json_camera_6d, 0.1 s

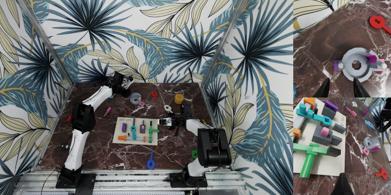R 90 152 900, -80 7 60, 0 -99 10, 0. L -137 -37 1045, 37 12 92, 79 49 -37, 38. Camera 890, 1 -62 -79
{"right": {"position": [0.090, 0.152, 0.900], "rotation": [-0.601, -0.082, -0.795, -0.003, -0.994, 0.105], "gripper": 0.000}, "left": {"position": [-0.137, -0.037, 1.045], "rotation": [0.496, -0.864, -0.089, 0.787, 0.490, -0.374], "gripper": 0.038}}

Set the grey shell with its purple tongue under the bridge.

{"right": {"position": [0.090, 0.152, 0.900], "rotation": [-0.601, -0.081, -0.795, -0.004, -0.994, 0.105], "gripper": 0.000}, "left": {"position": [-0.133, -0.047, 1.039], "rotation": [0.481, -0.868, -0.124, 0.786, 0.490, -0.378], "gripper": 0.038}}
